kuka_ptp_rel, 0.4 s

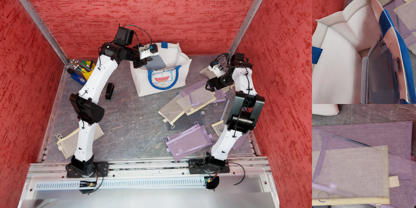R joints -18 110 92 -58 -22 -40, 416 -375 136, 31 26 -91, 45 -89 -10, 91. L joints -27 133 147 -59 28 56, 486 -24 283, 35 -69 -63, -92 -11 -38, 2. Camera -115 -40 934, 47 -1 -88, -3 -100 -1

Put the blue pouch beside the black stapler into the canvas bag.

R: PTP_REL {A1 0.03, A2 0.07, A3 -0.20, A4 0.09, A5 0.42, A6 0.13}
R: GRIP(91.4)
L: PTP_REL {A1 1.36, A2 1.92, A3 -0.15, A4 -0.09, A5 0.20, A6 -1.67}
L: GRIP(0.0)
